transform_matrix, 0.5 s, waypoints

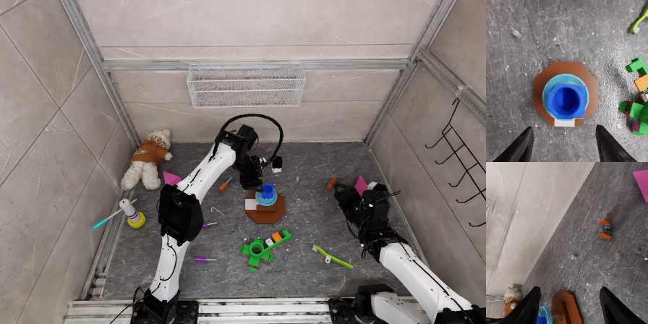R 336 -283 176, 90 6 -42, -33 -52 -78, 60. L 385 1 174, 0 -49 -87, -100 0 1, 62. Camera -122 67 897, 64 -1 -77, -1 -100 0
right matrix: 0.265 -0.333 0.905 0.336 -0.851 -0.522 0.057 -0.283 0.454 -0.785 -0.422 0.176; gripper: 0.060
left matrix: 0.004 -1.000 -0.004 0.385 -0.873 -0.002 -0.487 0.001 0.487 0.006 -0.873 0.174; gripper: 0.062

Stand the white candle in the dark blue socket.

right matrix: 0.265 -0.332 0.905 0.336 -0.850 -0.523 0.057 -0.283 0.455 -0.785 -0.421 0.176; gripper: 0.061
left matrix: 0.625 -0.778 0.059 0.371 -0.742 -0.616 -0.264 0.089 0.242 0.121 -0.963 0.166; gripper: 0.063
